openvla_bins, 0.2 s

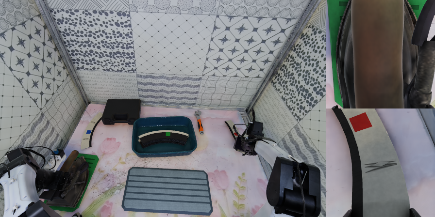R 431 209 864, 20 30 93, 91 31 -29, 55. L -441 311 671, 1 52 86, 100 6 -4, 78. Camera 820, 2 -69 -72

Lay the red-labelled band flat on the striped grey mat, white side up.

129 105 108 129 120 116 119 128 128 128 128 128 128 213
